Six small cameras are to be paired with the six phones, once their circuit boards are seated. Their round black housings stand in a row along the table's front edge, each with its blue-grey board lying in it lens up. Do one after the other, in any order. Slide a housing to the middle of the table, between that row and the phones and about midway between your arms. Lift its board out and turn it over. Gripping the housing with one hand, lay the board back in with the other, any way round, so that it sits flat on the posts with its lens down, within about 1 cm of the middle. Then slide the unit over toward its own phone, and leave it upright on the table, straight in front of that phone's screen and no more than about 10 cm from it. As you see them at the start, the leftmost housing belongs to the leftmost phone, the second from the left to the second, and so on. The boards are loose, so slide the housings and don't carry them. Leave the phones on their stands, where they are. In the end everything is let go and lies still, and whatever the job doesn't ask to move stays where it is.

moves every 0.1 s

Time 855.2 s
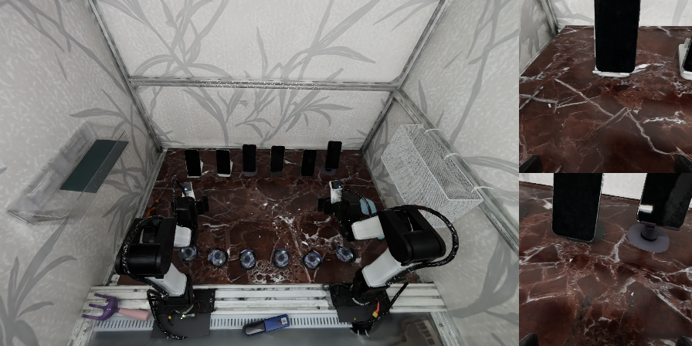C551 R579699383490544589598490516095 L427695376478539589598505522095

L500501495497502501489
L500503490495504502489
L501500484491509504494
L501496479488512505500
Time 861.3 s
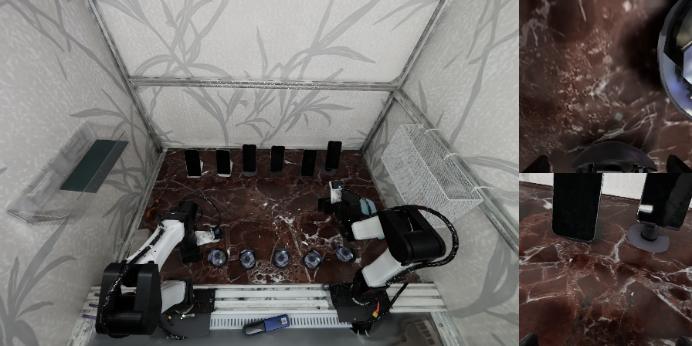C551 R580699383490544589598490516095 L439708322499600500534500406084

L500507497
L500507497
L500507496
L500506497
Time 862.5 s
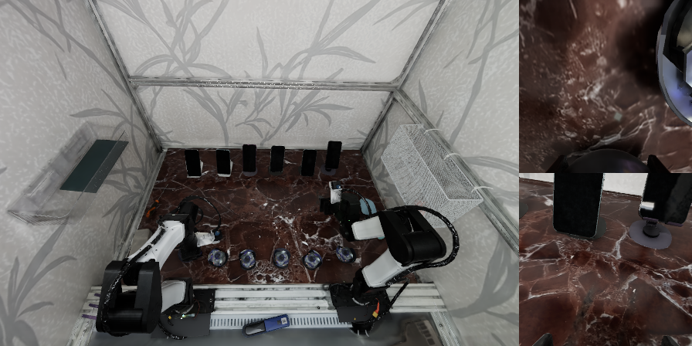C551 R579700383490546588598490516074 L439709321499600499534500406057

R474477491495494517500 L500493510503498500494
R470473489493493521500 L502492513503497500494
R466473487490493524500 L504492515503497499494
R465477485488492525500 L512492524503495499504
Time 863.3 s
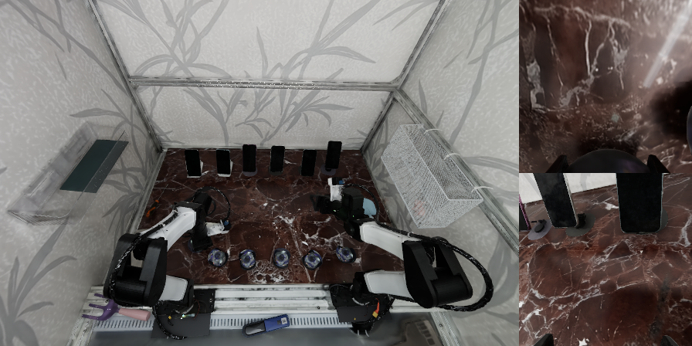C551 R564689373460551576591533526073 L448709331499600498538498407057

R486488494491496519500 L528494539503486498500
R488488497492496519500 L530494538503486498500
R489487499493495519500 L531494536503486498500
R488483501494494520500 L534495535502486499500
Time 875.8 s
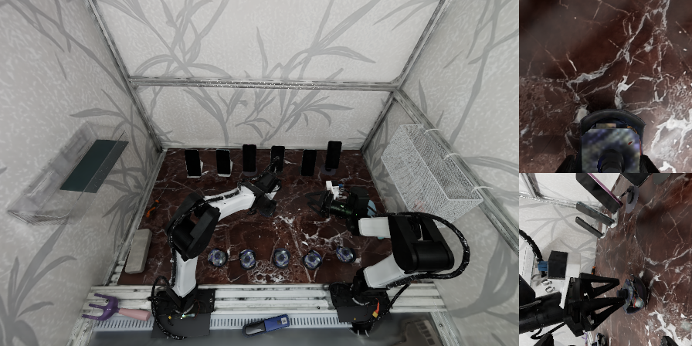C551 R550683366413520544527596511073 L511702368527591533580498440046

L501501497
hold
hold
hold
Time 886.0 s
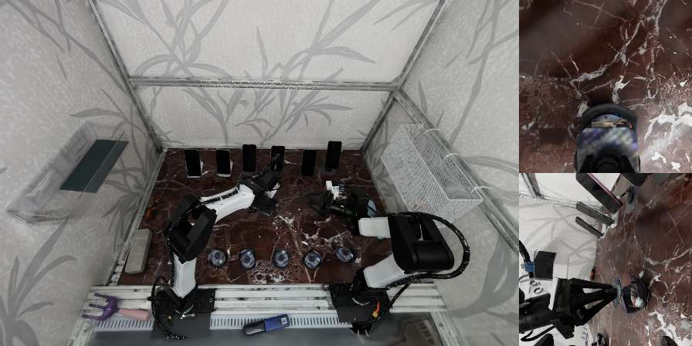C551 R550683366413520544527596511073 L511697368528590533580497441019

L495505499495497494490
L495503498492496488490
L495496501491495483490
L497489501491495479490
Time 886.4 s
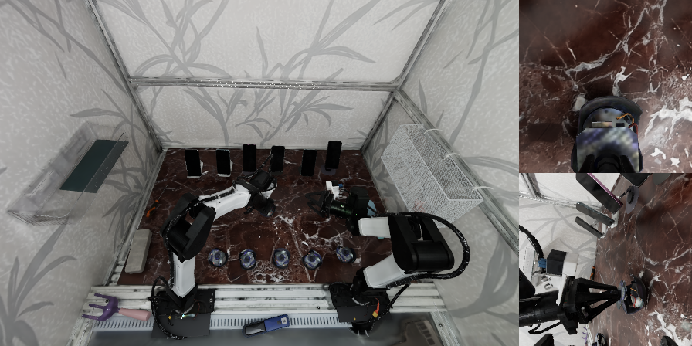C551 R550683366413520544527596511073 L508700367534590526582485444019

L501482500491495475490
L504477500491496473490
L506476500490496472490
L506477500490496472490
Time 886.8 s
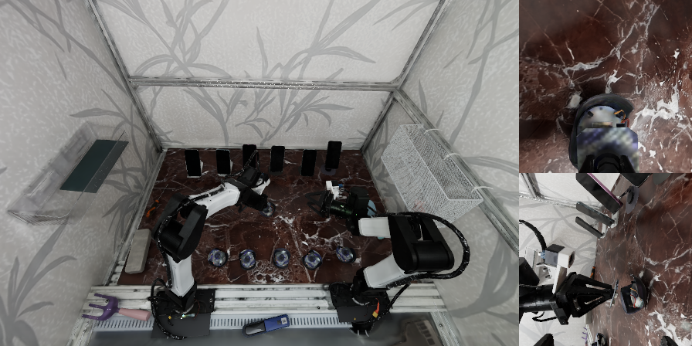C551 R550683366413520544527596511073 L507697367553583520579461452019

L505478498489496472490
L505477497489496472490
L505475498489497472490
L505474499490497471490
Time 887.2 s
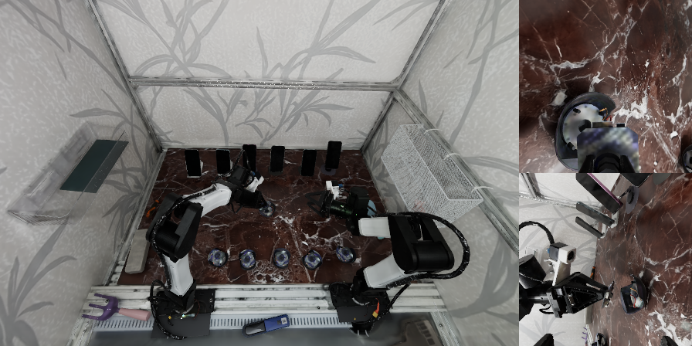C551 R550683366413520544527596511073 L507694367570570514569438463019

L505474499490497471490
R498498501500499501500 L504481499489497471490
R496496501501498501500 L505485499488497472490
R490496501500496502500 L506486500489497472490
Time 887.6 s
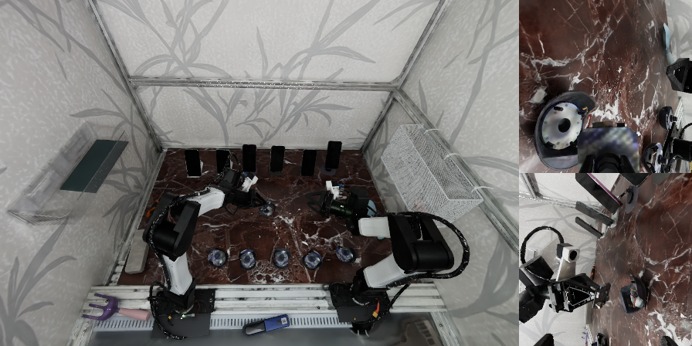C551 R550683366413520544527596511073 L507692366584552512554419476019

R485495501499494504500 L506488500489497472490
R472496500497490507500 L506490500489498473490
R459496498495485510500 L506489499489498473490
R465494498497487509500 L506487501493499479490
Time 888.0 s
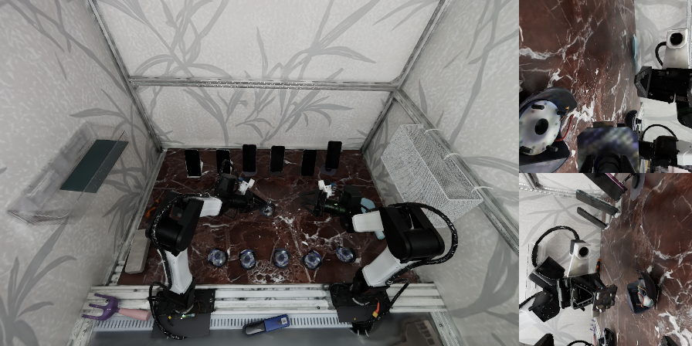C551 R543684367408518536521597507073 L508692365594533511534406491019

R464491498497487511500 L505486502495498480490
R462489498497486512500 L504485505495497481490
R462490498497486511500 L502489505495497483490
R458490495496485512500 L502487506495497482490
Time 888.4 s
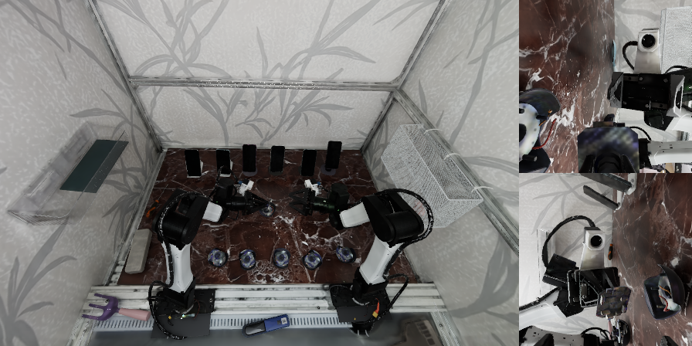C551 R532685367403510523511599503073 L509690365597519513519402499019

R461488495497486512500 L501483508497497481490
R465490496497487511500 L500482507499498483490
R469490497498491509500 L499481505501498486490
R475490499500494507500 L498479503503499489490
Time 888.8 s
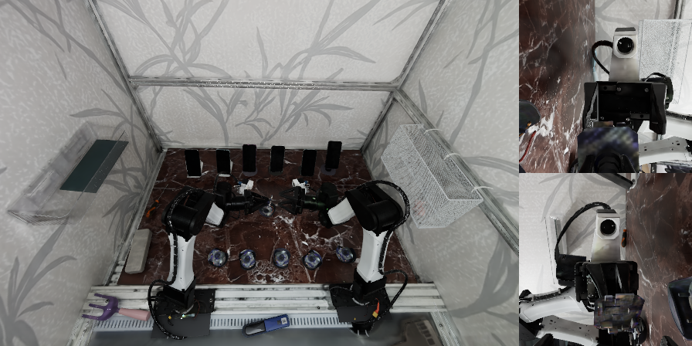C551 R521684367401502512502600499073 L510687367599505515505400503019

R478491500501496505500 L498481502503499492490
R482494502501498504500 L498488502502499494490
R485496501 L498494501501500496490
R486498501 L498499501
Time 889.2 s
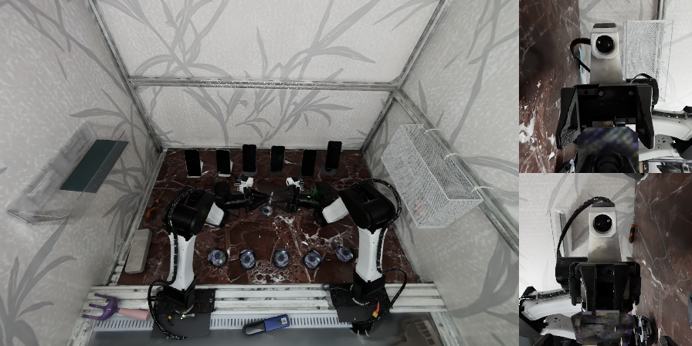C551 R516682367400499509499600500073 L511682368599499516499400501019

R487499500499500501500 L497501501
R487499501 L497502501
R488500501 L498502501
R490501500 L498503501
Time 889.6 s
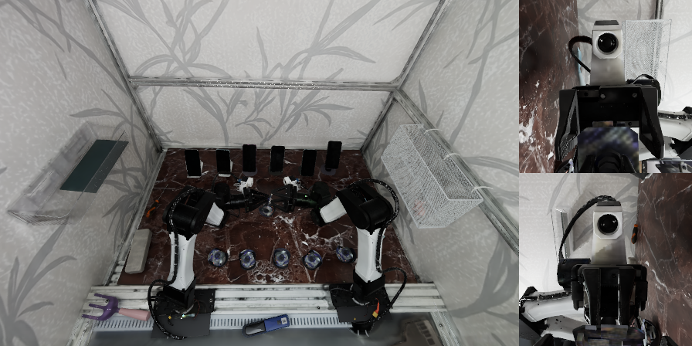C551 R513681367400498508498600500073 L510683368599498516498400501019

R492503499 L498502501
R494504499
R495504499
R496504499
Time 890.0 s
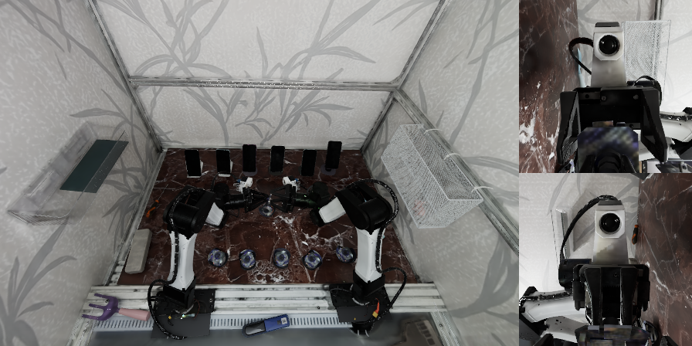C551 R512681367400498509498600500073 L510683368599498516498400500019

R496504499
R497503499
R498501500
hold
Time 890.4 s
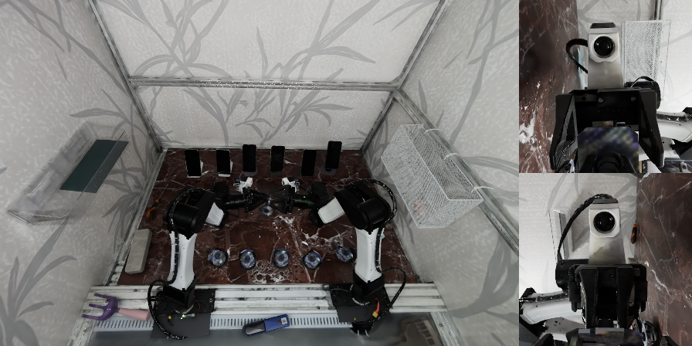C551 R512682367400498509498600499073 L510683368599498516498400500019

hold
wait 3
R500501500499500500495 L501501500500500501505
R500501500499500500495
R500500499500500500490
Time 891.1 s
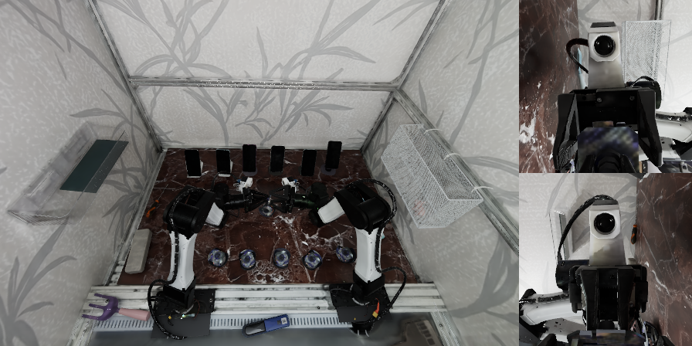C551 R511682367400498509498600498067 L510683368599498516498400500019

R500500499500500500490
R500500500500500500490
R500500500500500500490
R500500500500500500490 L500498500
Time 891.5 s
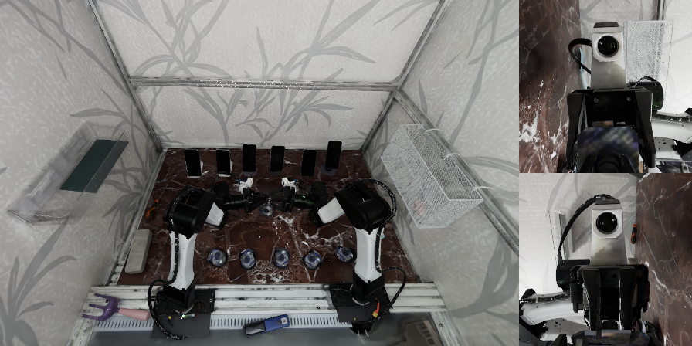C551 R511682367400498509498600498054 L510684368599499516499400501019

R500500500500500500490 L500497500
R500500500500500500490 L500497500
R500498500501500500490 L500497500
R500496500502500500490 L500497500
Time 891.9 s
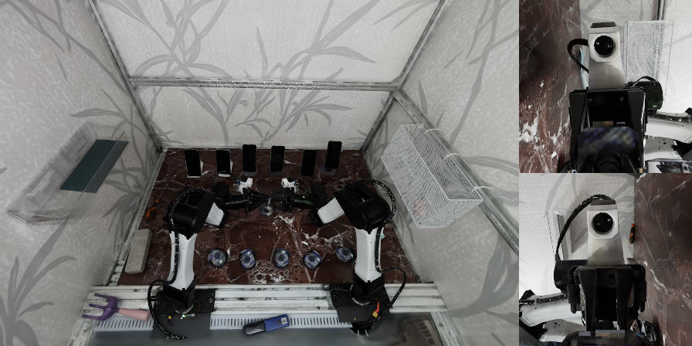C551 R511683367400499509498600497043 L510684368599499516499400501019

R500496500502500500495 L500497500
R500496500502500500495 L500497500
R500497500501500500495 L500497500
R500497500501500500505 L500497500
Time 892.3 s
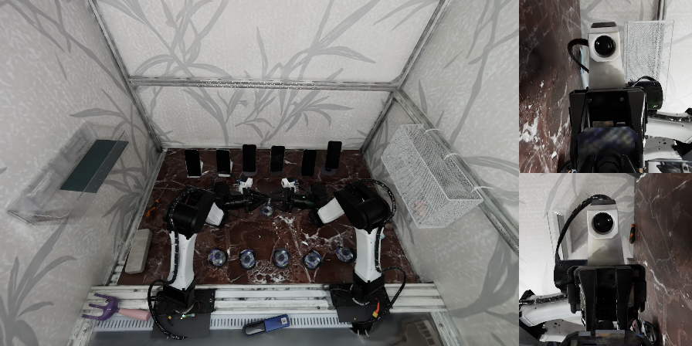C551 R511683367400499509498600497043 L510684368599499516499400501019

R503497498 L500497499501500499514
R505497496 L500497498501501499508
R506498495 L498497498
R507498495 L495498499
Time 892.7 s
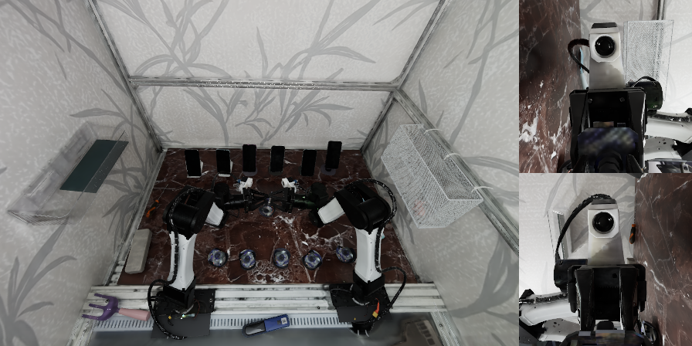C551 R512683367400499509499600498043 L510683368599499516499400501027

R511498494500500498500 L490495499503501501500
R514496494500500496500 L485492500506500502500
R511494500499503491500 L485496500511497506540
R506494506496504487500 L487504500513495510540
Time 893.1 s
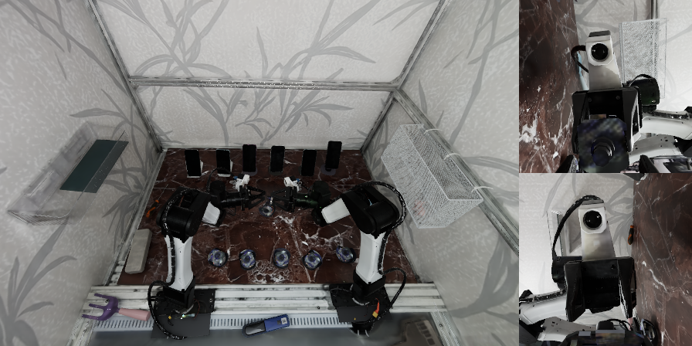C551 R513680366401503510503600500043 L506679368599499517501400492056

R502503505491505481500 L494513494515495514540
R499511504487506477500 L498518491516495517528
R501519502484506475500 L499521491518494518518
R501525498482506473500 L498522492519493519505
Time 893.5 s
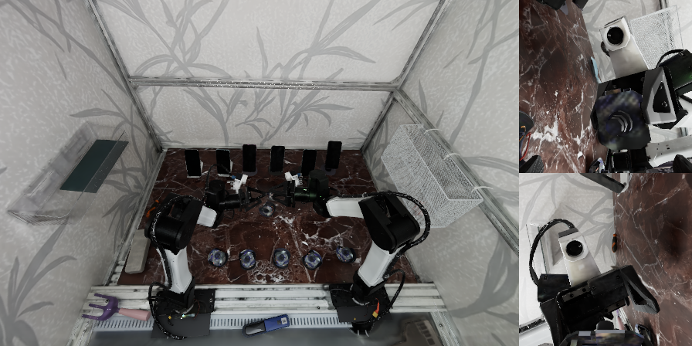C551 R512677369403521515520598494043 L505680365597509522515405473093

R504527498481507472500 L497524492519493520500
R506525497481507472500 L496523493519493520500
R508526497481507473500 L495521494520493520500
R509529496481507473500 L495520494520493520500
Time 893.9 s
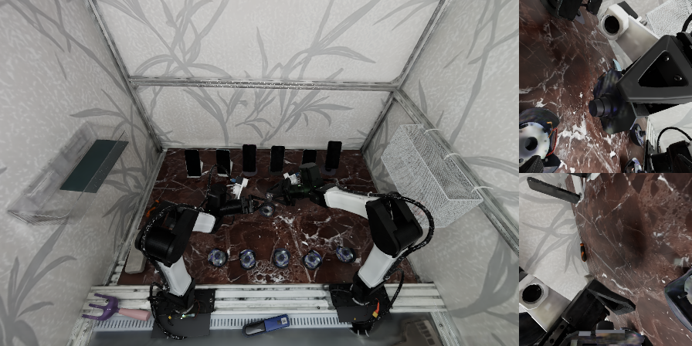C551 R512681371411544516540589480043 L504683362594519530531415458094

R509527496480507473500 L494520494520492520500
R509527495479507472500 L494519495521492520500
R509529495478508471500 L496518499522492519500
R512531493478509470500 L498516503523492518500
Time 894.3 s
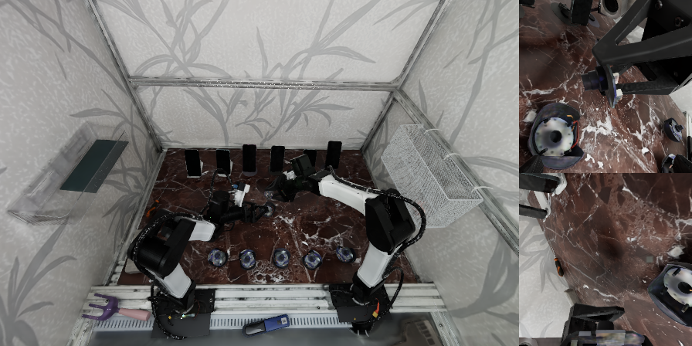C551 R511682373427567514559573466043 L503687359587529541549435443094

R513532490477509470500 L500521505523492518500
R514532490477510470500 L501524507523492519500
R513534488478510470500 L502524509523491519500
R512535486478510470500 L502525510523491519500
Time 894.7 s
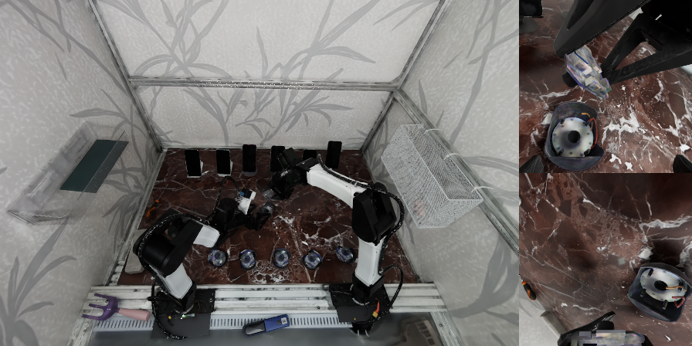C551 R510687374446584508572551453043 L505693358579535550561458433094

R512537484478510470500 L501522510524491518500
R512538484479510469500 L501519511524491517500
R513536483480510470500 L505513516524491515500
R515534482481510471500 L508507520524491512500
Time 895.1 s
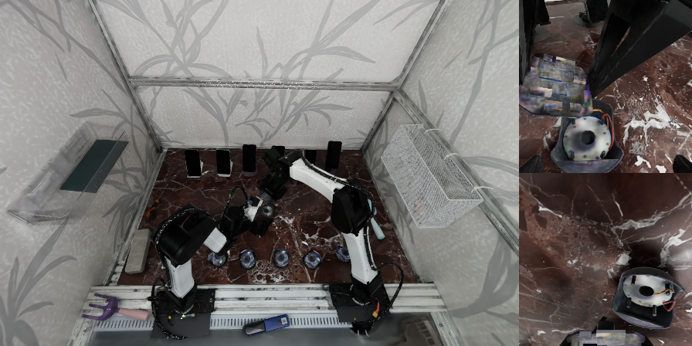C551 R507694373467594499578527444043 L508700359570536561569484430094

R517527482484508477500 L506501519519492507500
R518521484486507482500 L503500520514493504495
R518516485489506486500 L500500517510494501495
R515513488491505489500 L500505514506495501491
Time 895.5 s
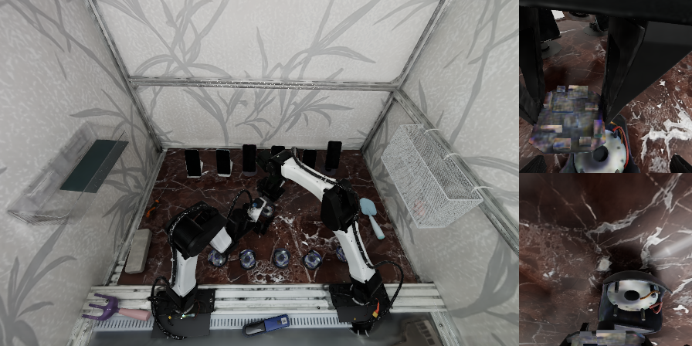C551 R508697372478597494579514440043 L509701363566533568573496431089

R512513489491505490500 L501509511504496501494
R510514490492504491500 L501507509503497501500
R509515490493504492500 L501508507502497500500
R510515489493503492500 L501509504501498500500
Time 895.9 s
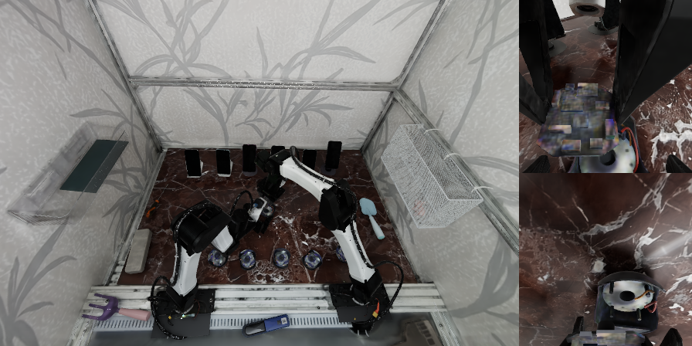C551 R509697371482598492578509438043 L508703365564532570574499433084

R509512491494503494500 L501512503
R507509494495502496500 L501510502500499500500
R504504497498501498500 L501507502
R502501499 L502504503
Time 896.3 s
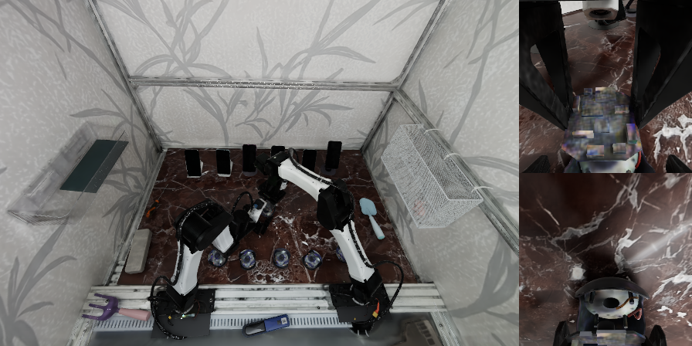C551 R511700369486598488577503436043 L508705365563533570574499433084

L502504503
L502504503
L501504502
L501504502
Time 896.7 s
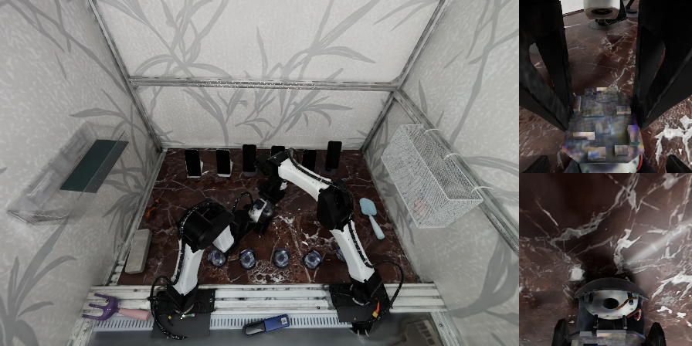C551 R511700369486598488577503436043 L509706365563533570574499433084

L501502501
hold
R499498502
R499497502
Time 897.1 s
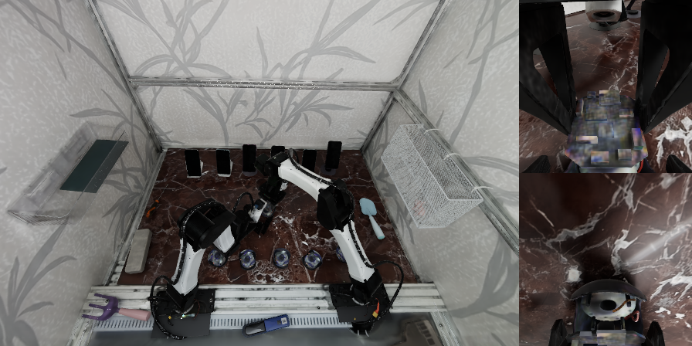C551 R512701369487598487577502436043 L509706365563532571575499434084

R499497502
R499497502
R499497501
R499497501
R499497501
R499497501
R499498501
R499498501
R499498501
R499498501
R499498501
R500498501
R499498501
R499498501
R499498501
R500500499 L500500500499500501474
R500503498 L500500500499500501474
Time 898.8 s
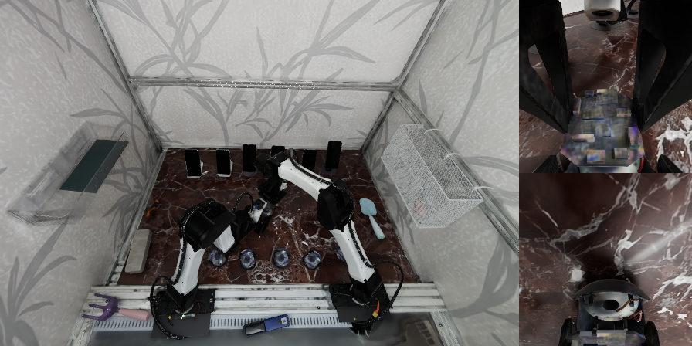C551 R511701369486598488577503436043 L509706365563532571575499434067

R500508496 L500500500499500500486
R501510494499501499500 L500500500500500500495
R501509494 L500500500500500500495
R500508495 L500499500500500500495
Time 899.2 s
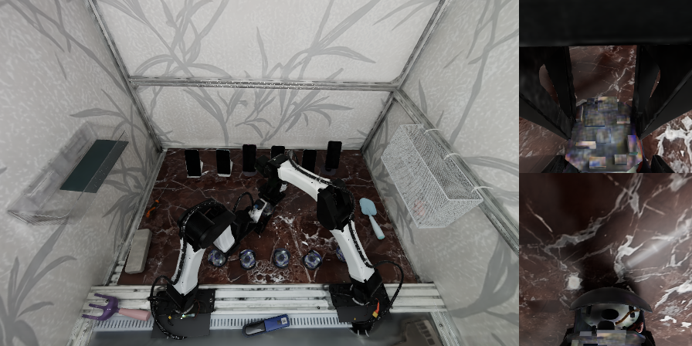C551 R511703369486598488576503435043 L509706365563532571575499434063

R500509494 L500499500500500500505
R500508494
R499505496
R498503498
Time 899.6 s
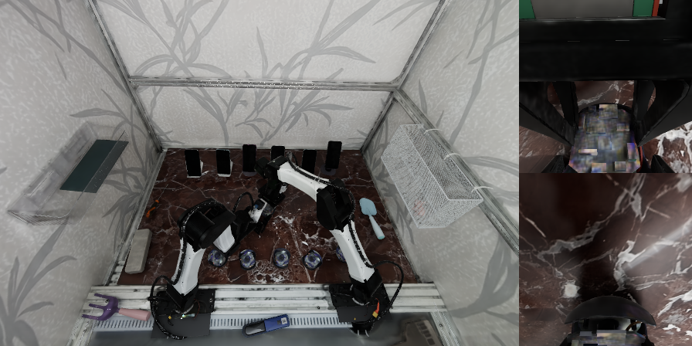C551 R511705369486598488576503435043 L509706365563532571575499434063

R499503497
R499503496
R500503496
R500503496
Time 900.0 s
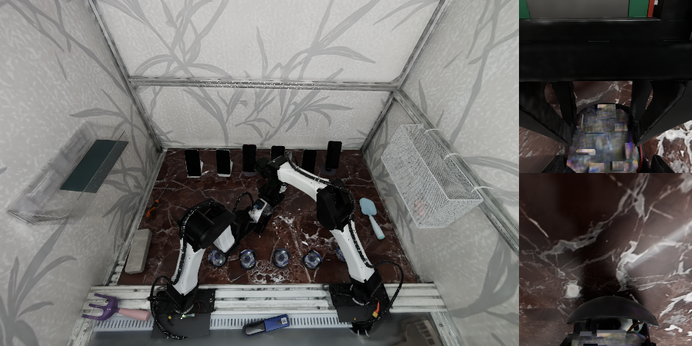C551 R511705369486598488576503435043 L509706365563532571575499434063

R500503496
R500503496
R500503496
R501503496
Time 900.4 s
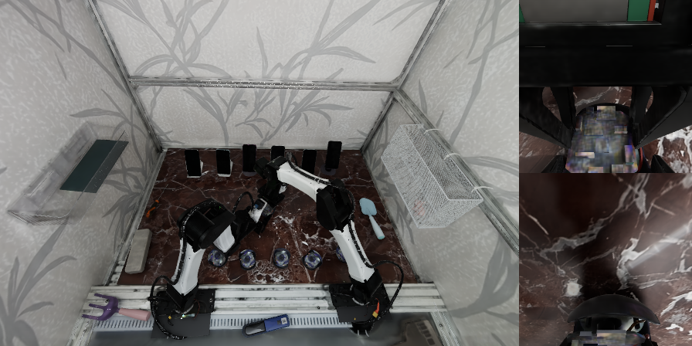C551 R511705369486598488576503435043 L509706365563532571575499434063

R501503497
R502502498
hold
hold
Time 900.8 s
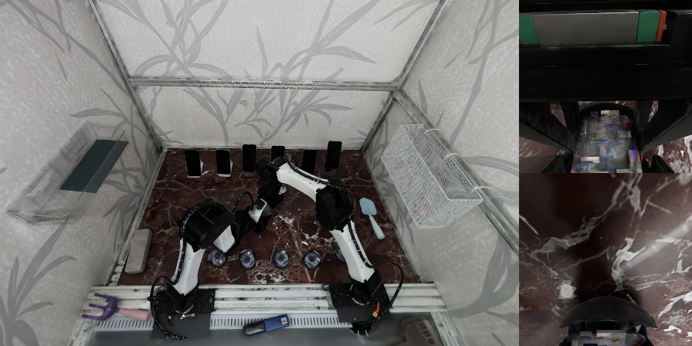C551 R511706368487598487576502435043 L509706365563532571575499434063

hold
hold
hold
R500499500500500501514 L500499500500500500507
R500499500500500501512
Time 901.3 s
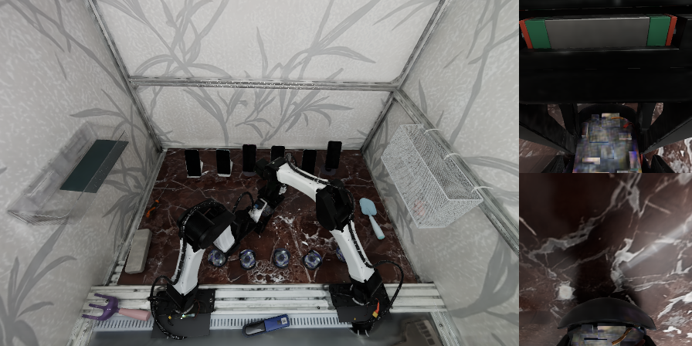C551 R511706368487598487576502435046 L509706365563533571575499434063

R500498501500500501508
R499497501
R499497501
R499497501
R499492503 L500498500
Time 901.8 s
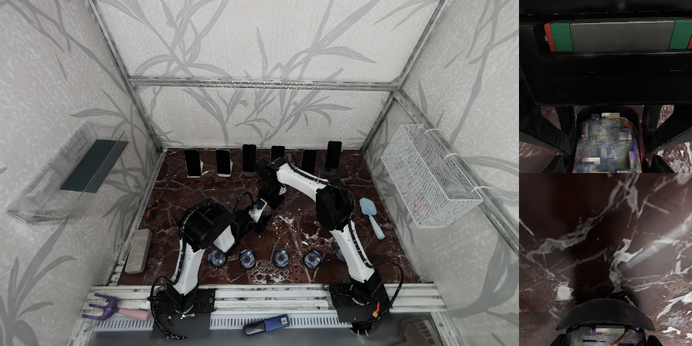C551 R511707368487598487576502435054 L509706365563533571575499434063

R499489505502500502500 L500497501502500499500
R500486505 L500497501
R500485504 L500497501
R505476506 L500497501
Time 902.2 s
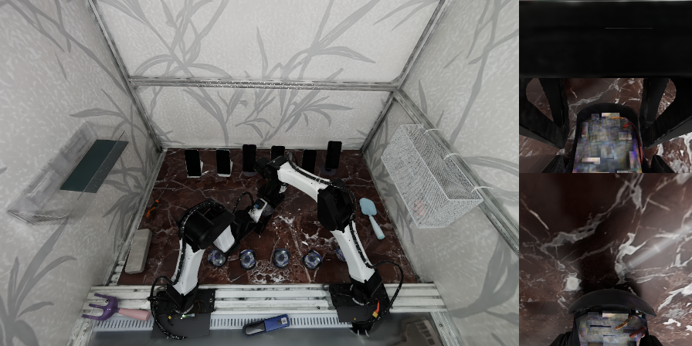C551 R511704368485598489576504435054 L509706365563533571575499434063

R511468509501499501500 L500497501
R524470503500494498500 L500497501
R535477495499490496500 L500497500
R545484489501483495530 L497499502501499499500
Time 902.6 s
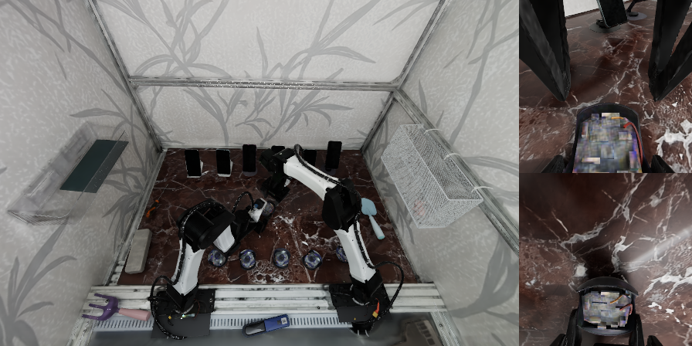C551 R516694370485598491579506439061 L509705366563531571575499434063

R550492487503478494530 L494501504500498500500
R538498492503481495517 L494503504
R534500496505479497500 L492504504499497501500
R535502495505476497500 L489504507499496501500
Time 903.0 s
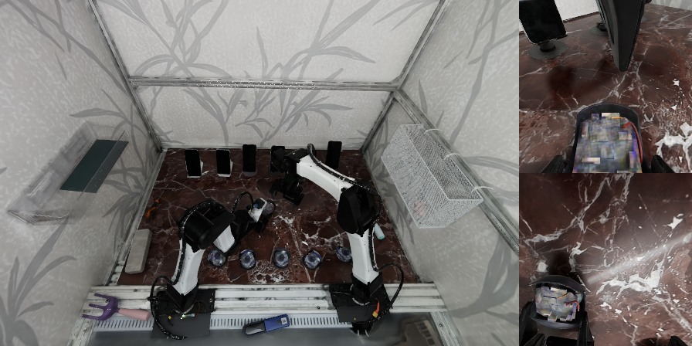C551 R527691366489599491587505452084 L509704366563530571575499434063

R530504494503480497500 L489504507499496501500
R531502495505479498500 L480504513498493500500
R532503493506476498500 L473504518498490500500
R536505489505474498500 L463504524498486499500
